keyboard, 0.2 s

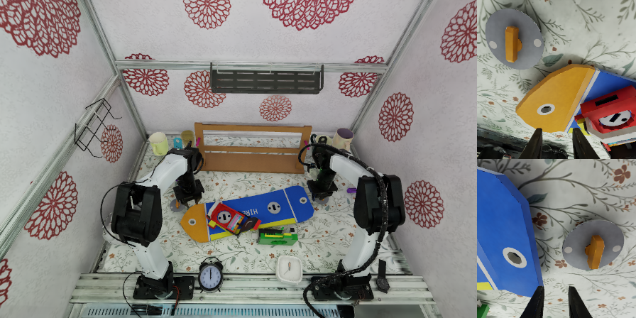R 343 809 467, 3 100 -8, 99 -2 16, 24. L -177 776 420, 1 99 -14, 90 5 42, 30. Camera 876, 1 77 64, 100 -1 0

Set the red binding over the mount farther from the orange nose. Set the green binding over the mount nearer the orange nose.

R> a15 r5 s15 k1 e1 z2 L> d19 r4 s4 q4
